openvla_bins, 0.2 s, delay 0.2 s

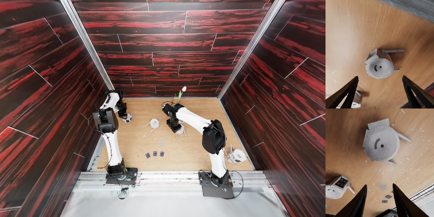R 80 164 767, 0 65 76, 54 64 -54, 54. L -336 52 874, 1 64 77, -28 -74 61, 93. Camera 795, -1 -63 -78

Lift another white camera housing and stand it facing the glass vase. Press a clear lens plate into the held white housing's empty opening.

112 140 127 128 110 107 141 128 128 128 128 128 128 255
